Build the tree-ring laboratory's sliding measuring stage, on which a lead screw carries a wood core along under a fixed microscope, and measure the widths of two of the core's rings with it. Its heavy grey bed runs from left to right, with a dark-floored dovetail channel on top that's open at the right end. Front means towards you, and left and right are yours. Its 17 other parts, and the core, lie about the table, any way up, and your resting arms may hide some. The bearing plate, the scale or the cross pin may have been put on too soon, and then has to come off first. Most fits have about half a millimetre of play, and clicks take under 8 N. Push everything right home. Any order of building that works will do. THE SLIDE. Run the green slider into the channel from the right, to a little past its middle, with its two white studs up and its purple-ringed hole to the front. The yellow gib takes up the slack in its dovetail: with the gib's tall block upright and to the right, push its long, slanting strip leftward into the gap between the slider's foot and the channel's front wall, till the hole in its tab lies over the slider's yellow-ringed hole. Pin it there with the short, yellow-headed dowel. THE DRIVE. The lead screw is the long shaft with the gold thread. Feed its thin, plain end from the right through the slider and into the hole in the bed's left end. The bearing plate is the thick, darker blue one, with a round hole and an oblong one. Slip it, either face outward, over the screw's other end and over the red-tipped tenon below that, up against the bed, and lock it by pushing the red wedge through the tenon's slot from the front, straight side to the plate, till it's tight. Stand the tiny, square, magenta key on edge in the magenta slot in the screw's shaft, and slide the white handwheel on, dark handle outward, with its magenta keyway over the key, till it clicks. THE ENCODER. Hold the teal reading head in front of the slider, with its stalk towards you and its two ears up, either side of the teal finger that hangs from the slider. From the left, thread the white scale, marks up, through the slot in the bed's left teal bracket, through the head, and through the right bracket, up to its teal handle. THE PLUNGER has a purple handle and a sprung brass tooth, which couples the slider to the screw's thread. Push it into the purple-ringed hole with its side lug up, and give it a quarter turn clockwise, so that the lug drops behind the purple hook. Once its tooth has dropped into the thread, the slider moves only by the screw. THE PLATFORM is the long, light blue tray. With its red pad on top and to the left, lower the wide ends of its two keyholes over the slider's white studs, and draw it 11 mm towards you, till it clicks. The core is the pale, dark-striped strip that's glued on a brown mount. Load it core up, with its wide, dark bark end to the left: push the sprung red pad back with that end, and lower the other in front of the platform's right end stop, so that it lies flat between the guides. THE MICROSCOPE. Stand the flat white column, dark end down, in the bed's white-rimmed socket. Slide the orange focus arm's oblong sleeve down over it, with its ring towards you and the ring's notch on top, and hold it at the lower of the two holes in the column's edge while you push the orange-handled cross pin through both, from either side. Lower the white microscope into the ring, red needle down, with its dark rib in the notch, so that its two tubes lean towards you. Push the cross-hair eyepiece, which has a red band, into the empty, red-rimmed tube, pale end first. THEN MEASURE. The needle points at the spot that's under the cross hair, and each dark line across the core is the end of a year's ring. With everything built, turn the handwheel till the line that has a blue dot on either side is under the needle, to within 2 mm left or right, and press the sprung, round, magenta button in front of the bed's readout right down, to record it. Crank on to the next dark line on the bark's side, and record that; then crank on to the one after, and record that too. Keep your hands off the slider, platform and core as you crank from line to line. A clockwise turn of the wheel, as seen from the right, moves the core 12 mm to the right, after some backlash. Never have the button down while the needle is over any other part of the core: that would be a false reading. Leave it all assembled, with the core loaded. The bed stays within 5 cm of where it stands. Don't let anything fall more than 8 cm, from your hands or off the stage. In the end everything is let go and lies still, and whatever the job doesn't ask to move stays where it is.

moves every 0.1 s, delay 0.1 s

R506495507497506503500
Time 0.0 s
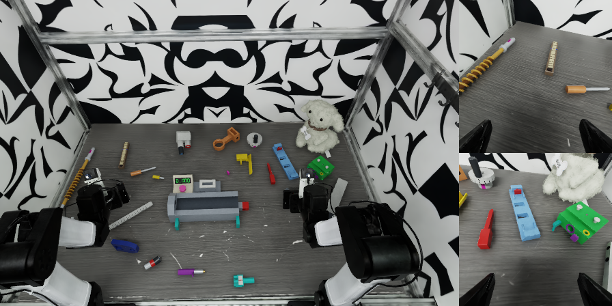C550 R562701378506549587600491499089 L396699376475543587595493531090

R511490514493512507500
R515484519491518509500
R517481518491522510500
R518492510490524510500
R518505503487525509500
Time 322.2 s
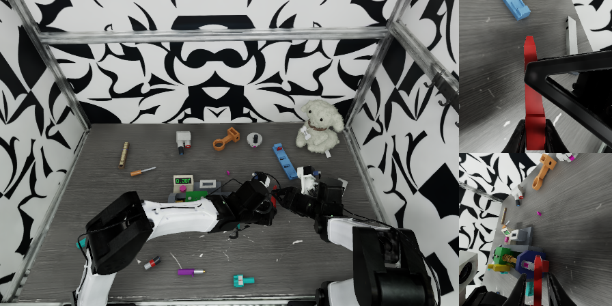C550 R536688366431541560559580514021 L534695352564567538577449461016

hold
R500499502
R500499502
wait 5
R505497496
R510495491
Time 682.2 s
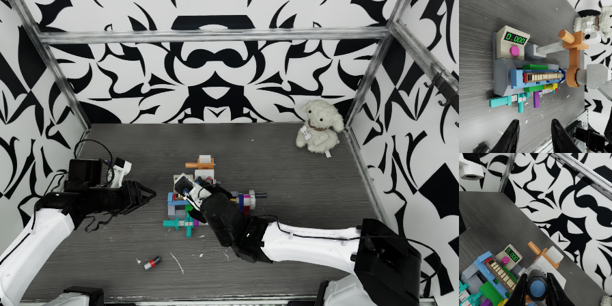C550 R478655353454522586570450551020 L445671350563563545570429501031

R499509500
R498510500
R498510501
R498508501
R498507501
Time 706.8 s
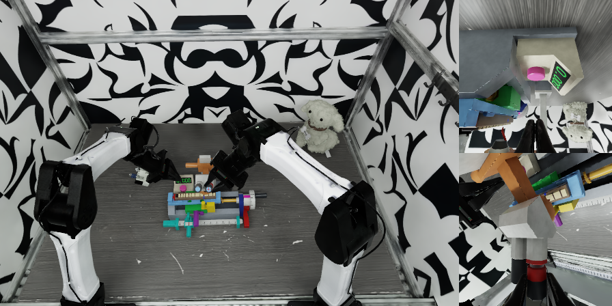C550 R486660353440579490574551455019 L459688380563578501499500600000

R500503503
R500502502
hold
hold
hold
R500500501500499500514
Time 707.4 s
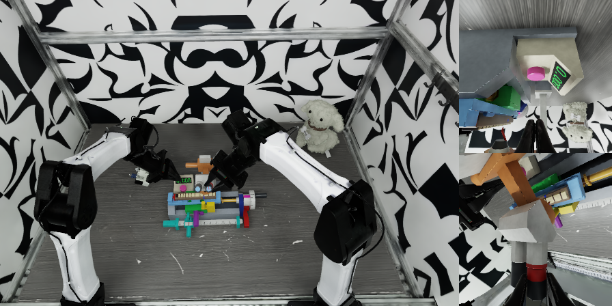C550 R486661354439579490574551455019 L459688380563578501499500600000

R500501501500499500512
R500500501500499500510
hold
R500496499
R500496499
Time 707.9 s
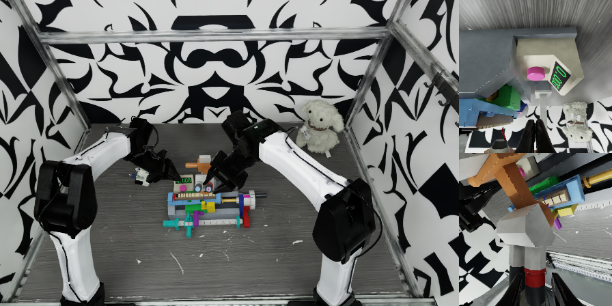C550 R486662354440579489574550456031 L459688380563578501499500600000

R500496499
R500497499
R500498500
hold
hold
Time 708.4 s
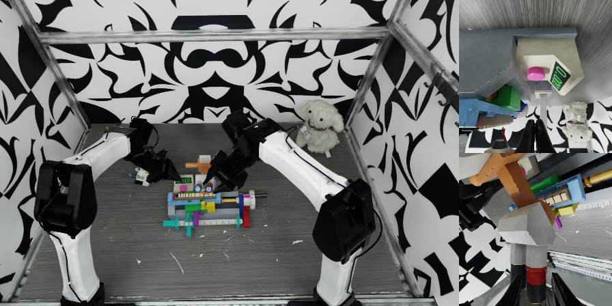C550 R486661354440579489574551456031 L459688380563578501499500600000

hold
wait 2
R504494499 L501502500
R509489498 L502504500
R514484499500502499500 L503506501
R517482500 L503508500
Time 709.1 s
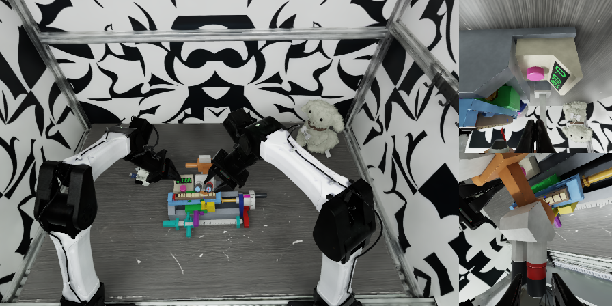C550 R488660354440579489574550456031 L459688380563578501499499600000

R518486501498505498500 L504510499500500499500
R517491502497507496500 L504512498
R519498503494511494500 L504512496
R521500505493515493500 L503510496
R526506509491519491508 L503509495497500500500
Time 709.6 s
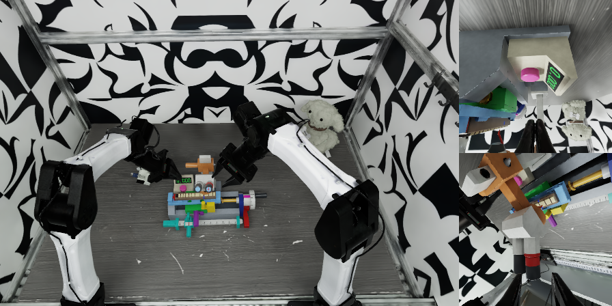C550 R493657356441580490573548450031 L460689381563577503499497600000

R529510511490522489508 L502509494497500500500
R530516512489524488500 L502509494496500500500
R531522512489525488500 L501509494496500500500
R532528511488525488500 L501508495497500500500
R533533509487525487500 L501507496497500500500
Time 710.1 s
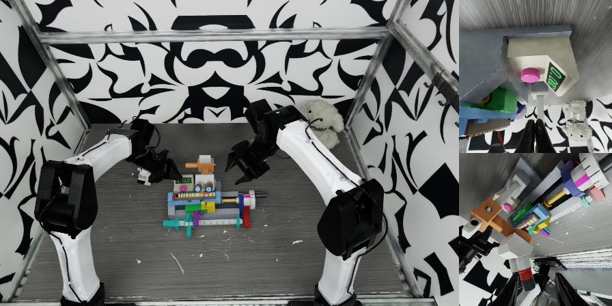C550 R503660362447585495561533428038 L460690381563577503499497600000

R533531509489525488500 L501506497
R533531509489525488500 L501503499
R534532508489526488500 L500503500
R534530508490526488500 L500503500
R524523505493519490500 L500503500
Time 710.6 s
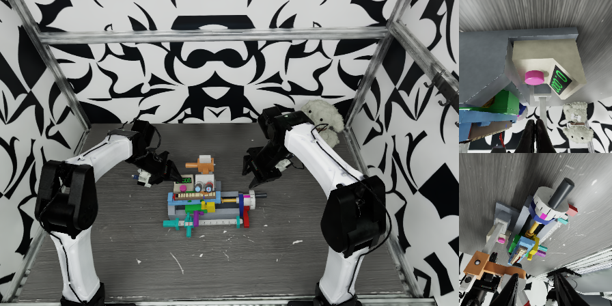C550 R514669365456590496543517411038 L461691380563577502499498600000

R523522503493518490500 L500503500
R522521501494517491500
R524523500493517491500
R520519499494514492500
R516514499495512493500
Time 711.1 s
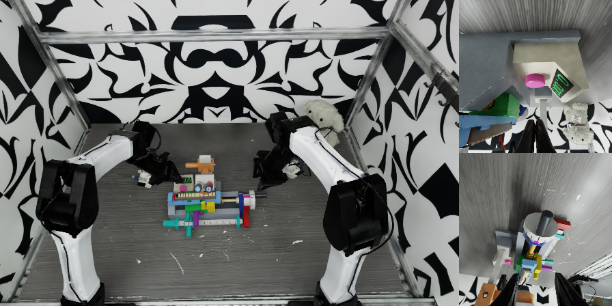C550 R523676368463593498523507403038 L461691380563577501499499600000

R514514498496511494500
R515515497495510494500
R515515497495510494500
R515513497496509494500
R514514496496509494500
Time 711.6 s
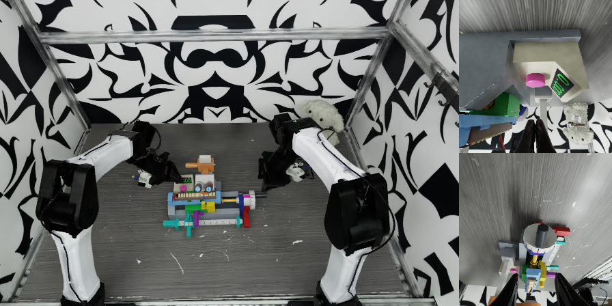C550 R526679368466594499514504401038 L461691380563577501499499600000

R514514495495509494500
R512512496496507494500
R510509496497506495500
R508509496497504495500
R507509495497504496500
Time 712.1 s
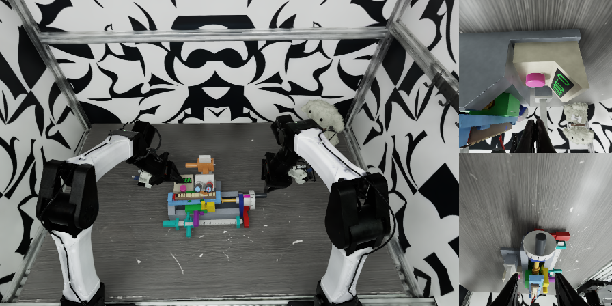C550 R528680369468595499508502400038 L461691380563577501499499600000

R507508495497503496500
R507508495497503496500
R506507496498503497500
R504505497498502498500
R502502498
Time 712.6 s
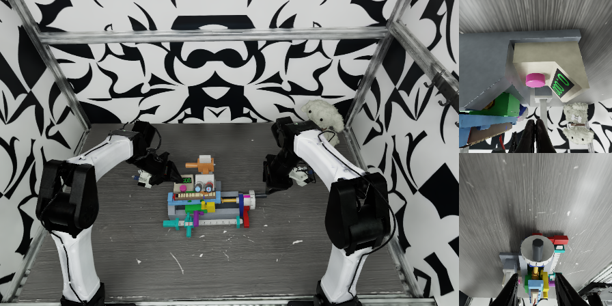C550 R530682368471596498506499400038 L461691380563577501499499600000

hold
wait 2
R497507499
R494515499
R494515499
R494515501
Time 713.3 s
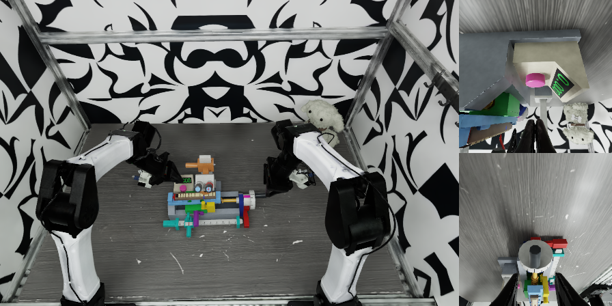C550 R531685367472596497504498400038 L461691380563577501499499600000

R493515503
R492515502
R492515501
R492513502
R493514501
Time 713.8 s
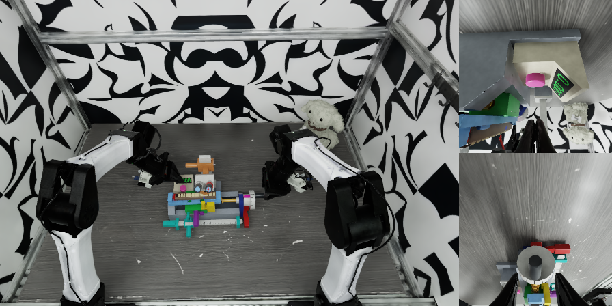C550 R530689367471596498503499400038 L461691380563577501499499600000

R493513501
R493513500
R493513500
R494512500
R495509500
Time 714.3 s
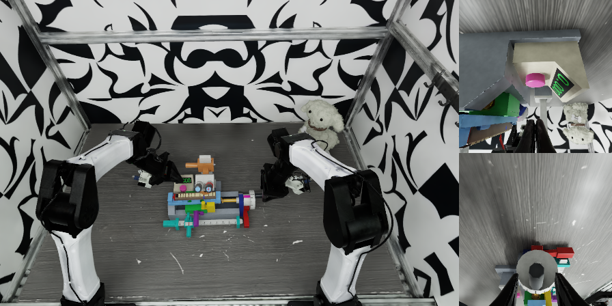C550 R529692367471596498503499400038 L461691380563577501499499600000

R496507500
R496506499
R496506498
R496505498
R497505498
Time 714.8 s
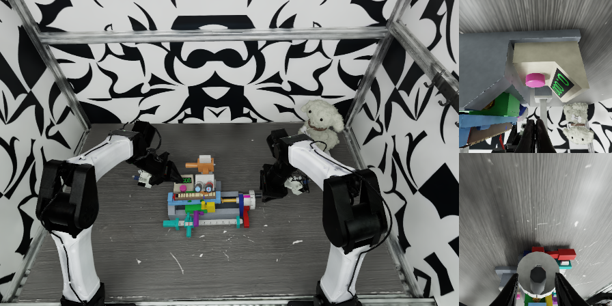C550 R528694368471596499504500400038 L461691380563577501499499600000

R498503499
hold
hold
R500500500500500499473
R500500500500500499473
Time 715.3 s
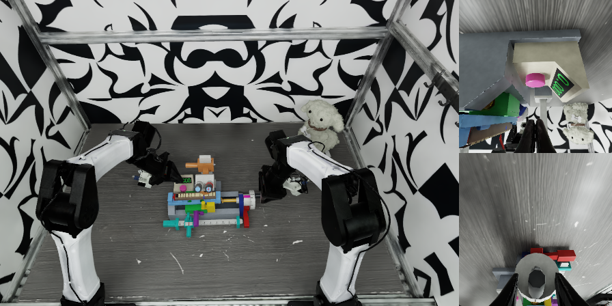C550 R527695367471596498504499400032 L461691380563577501499499600000

R500500500500500499485
hold
hold
hold
R500499500500500500506
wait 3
R500500503
R500500505
R500500508
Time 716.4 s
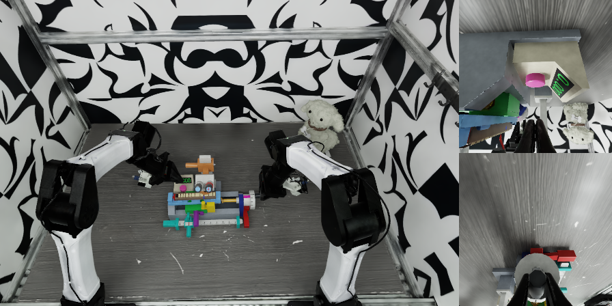C550 R527695367472596498504499400016 L461691380563577501499499600000

R501500509
R501500509
R502500508
R502500508
R501501508
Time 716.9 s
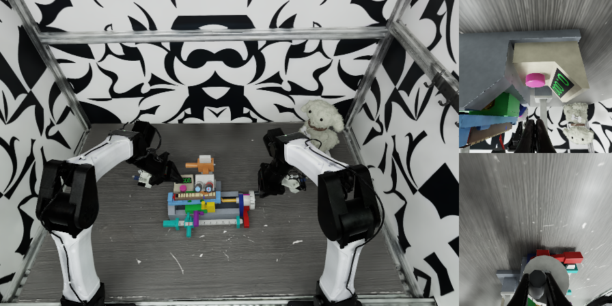C550 R527696370473596498504499400016 L461691380563577501499499600000

R500503508
R500505508
R500507508
R500508508
R500509507
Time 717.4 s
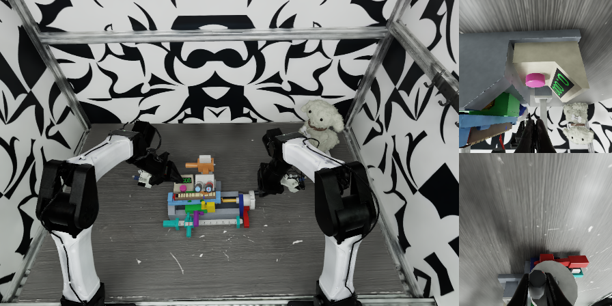C550 R527698372473596497504498400016 L461691380563577501499499600000

R500510505
R500511503
R499513501
R499513499
R499513497
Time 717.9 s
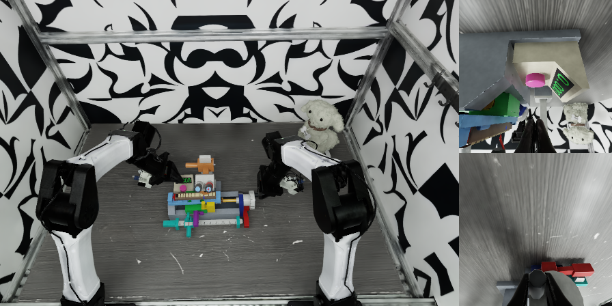C550 R527702372474596497504497400016 L461691380563577501499499600000

R500511496
R499509495
R499506496503499501500
R500504496504499500500
R501504493504499500500
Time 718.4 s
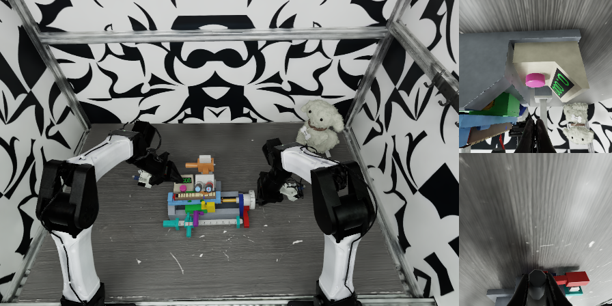C550 R527706369472596494504495400016 L461691380563577501499499600000

R501504489503499500500
R501503487
R501501485
R501499483
R501497482
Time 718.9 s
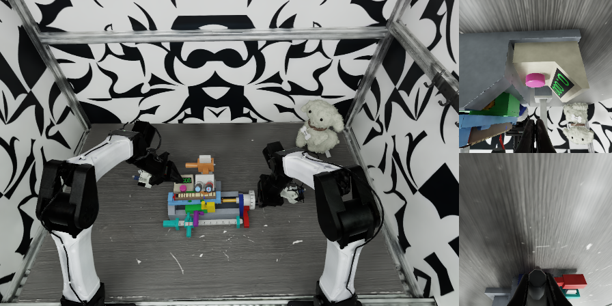C550 R527706367472596499504500400016 L461691380563577501499499600000

R501495482
R501492483
R501490484
R501487485
R501485487
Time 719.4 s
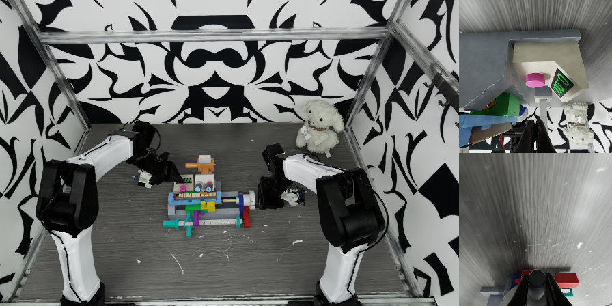C550 R527705364473596499504500400016 L461691380563577501499499600000

R501484489
R500485491
R500486493
R500487494
R500488494
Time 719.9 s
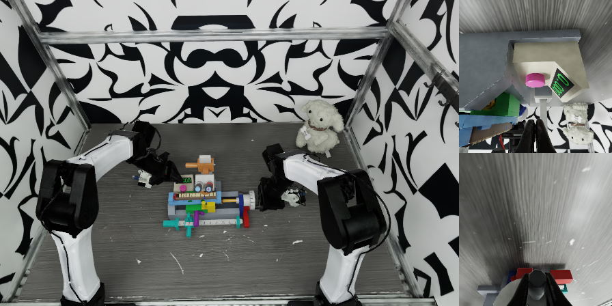C550 R528704362474596498504499400016 L461691380563577501499499600000

R500488494
R500488494
R500489495
R500493498
R500497500
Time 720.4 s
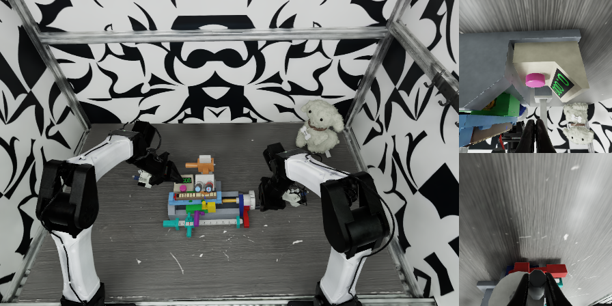C550 R528702361473596497505499400016 L461691380563577501499499600000

hold
hold
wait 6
R499499500
R499497499
R500496499
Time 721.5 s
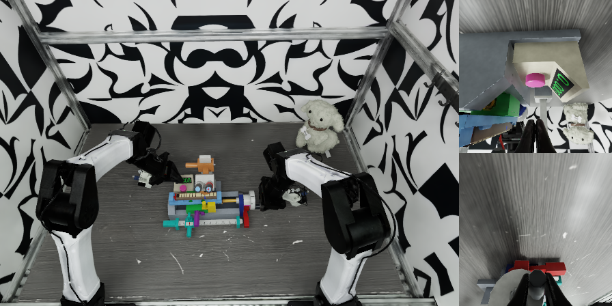C550 R528701361473596497505499400016 L461691380563577501499499600000

R500495499
R500493499
R500492499
R500492499
R500492499
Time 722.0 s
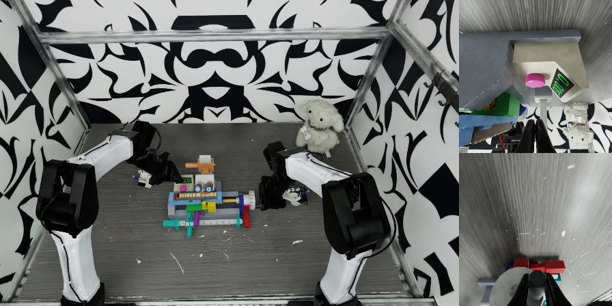C550 R528700361473596497505498400016 L461691380563577501499499600000

R500492499
R500491499
R500491500
R501490501
R501490502
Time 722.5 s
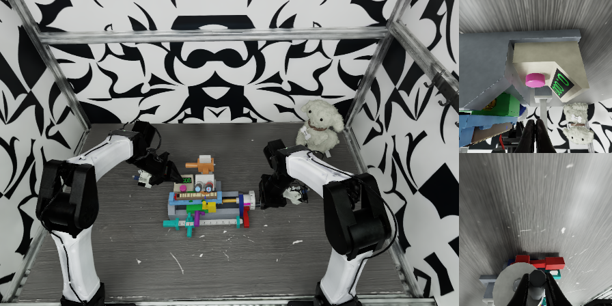C550 R528698361473596497505498400016 L461691380563577501499499600000

R501491502500500500500
R500492503
R500493503
R500494504
R500495504
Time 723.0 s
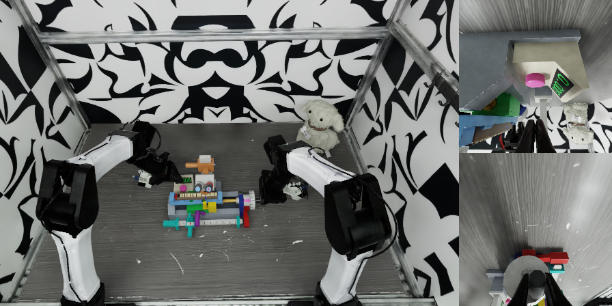C550 R527695363473596499505500400016 L461691380563577501499499600000

R500495505
R500495508
R500496510
R500496513
R500498515
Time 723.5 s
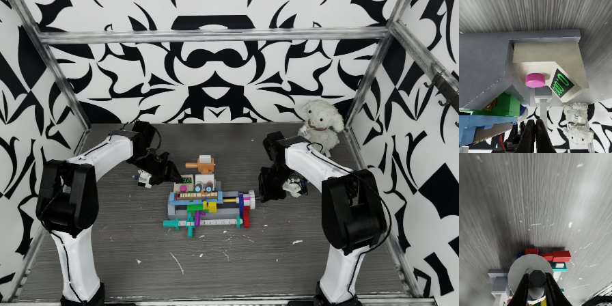C550 R527694365474596496505498400016 L461691380563577501499499600000

R500500517
R500503517
R500505517503501501500
R500507516503501501500
R500509516503501501500
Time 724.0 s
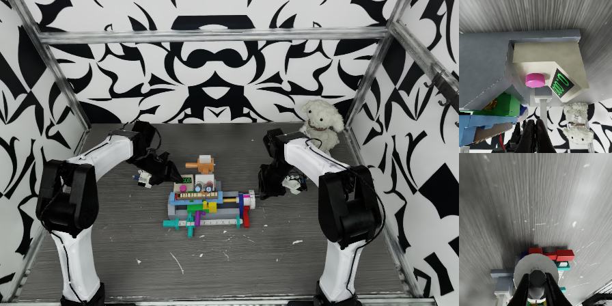C550 R527694367473596495506496400016 L461691380563577501499499600000

R500512516503502501500
R500513516503502500500
R500513515503501500500
R500512513
R500511512
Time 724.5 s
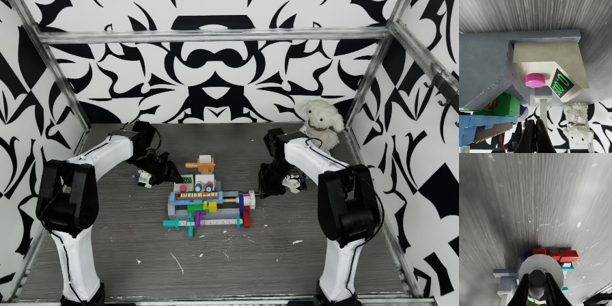C550 R527695369472596495506497400016 L461691380563577501499499600000

R500511510
R500511510
R500509508
R500506504
R500503501
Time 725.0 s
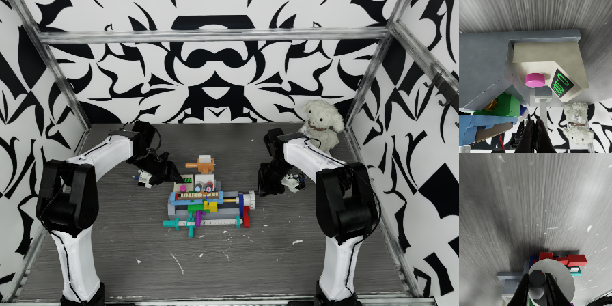C550 R527697372472596497505499400016 L461691380563577501499499600000

hold
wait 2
L500504500
L500509500
L500513500
L500516499
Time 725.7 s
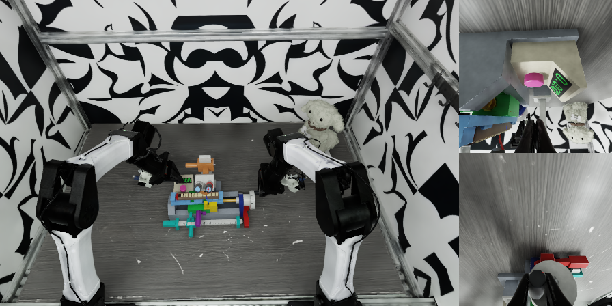C550 R527698372472596497505499400016 L461691380564577502499498600000

L499519496498499501500
L498519495497499501500
L497518494496499502500
L497517494496499502500
L497515494496499502500
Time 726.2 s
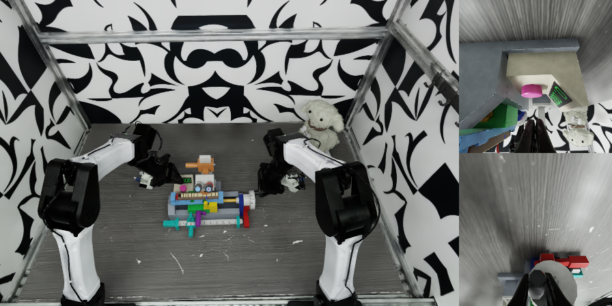C550 R527698372472596497505499400016 L461695381564577502499498600000

L496515493496499503500
L495516493496499503500
L495516493496499504500
L495515493496499503500
L496513494497499503500
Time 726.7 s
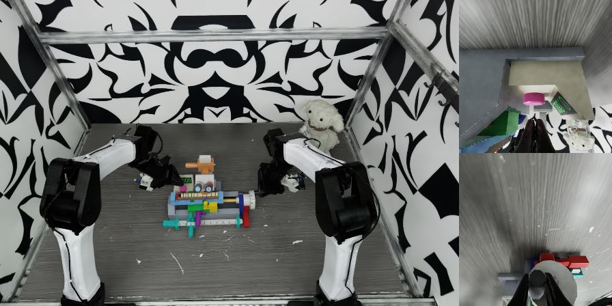C550 R527698372472596497505499400016 L461697380563578501499500600000

L496511494497499502500
L497510494497499502500
L497510494497499502500
L497508495498499502500
L498505497
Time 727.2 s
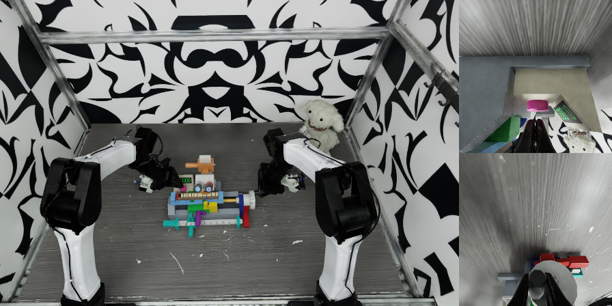C550 R527698372472596497505499400016 L460699379562579499499502600000

L499502499
hold
hold
hold
hold
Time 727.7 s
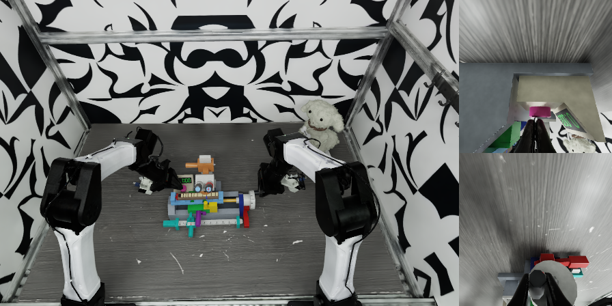C550 R527698372472596497505499400016 L460700379561579499498502600000

L502499501
L504499502501501498500
L506499504502501497500
L507499505503501497500
L507502503502501497500
L507504501501501497500
L506506499
L505507498499501498500
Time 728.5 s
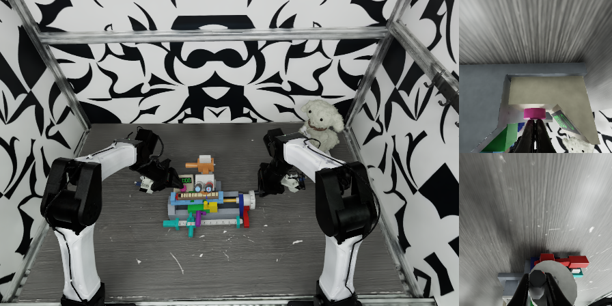C550 R527698372472596497505499400016 L460701380562579502498499600000

L503508498498501499500
L502510496
L502510496
L501511495497501501500
L500513494496501501500
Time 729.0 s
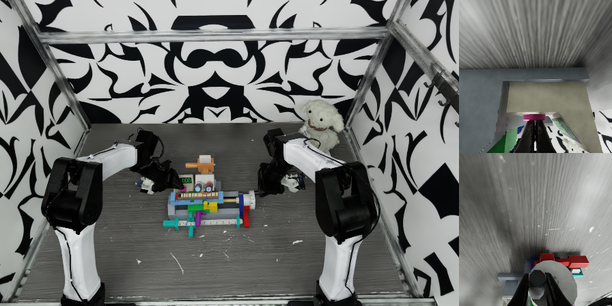C550 R527698372472596497505499400016 L460702380562579502498499600000

L500513494496501502500
L500512494496501502500
L500512494496501502500
L500512494496501502500
L500512494496501502500
L500512494496501502500
L500512494496501502500
L500511494496500502500
L499511494497500502500
L499511494497500502500
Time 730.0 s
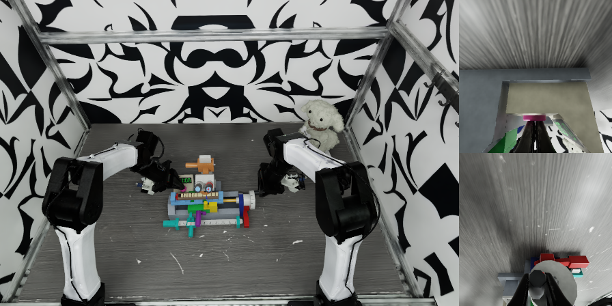C550 R527698372472596497505499400015 L461703380563578501498500600000

L499511494497500502500
L499511494497500502500
L499511494497500502500
L499511494497500502500
L500506495497501501500
L501500496
L501495497498501500500
L502490498
L502485498500501499500
L503480499
L503482500
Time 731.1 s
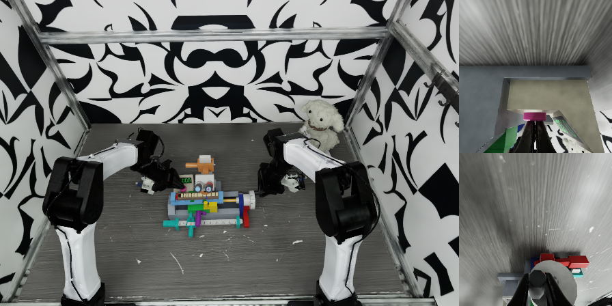C550 R527698372472596497505499400016 L461702380563578500498501600000

L503483500
L503485500
L503485502503501498500
L502485503504500498500
L502485503504500498500
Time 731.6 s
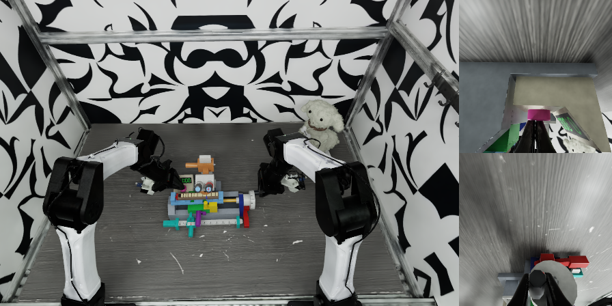C550 R527698372472596497505499400016 L461701379562578499498503600000

L502485503504500498500
L502485503504500498500
L502486503504500498500
L502488503503500498500
L502493502
L502498501
hold
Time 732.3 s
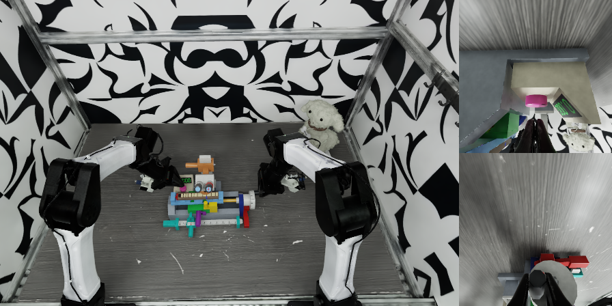C550 R527698372472596497505499400016 L461698380563578501498500600000

hold
hold
hold
hold
hold
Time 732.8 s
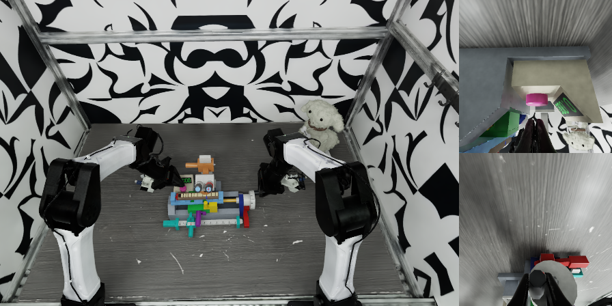C550 R527698372472596497505499400016 L461697380564577501498500600000

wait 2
R500502501
R500504502
R500506503
R500509504
R500510504
R500511504
R499510503
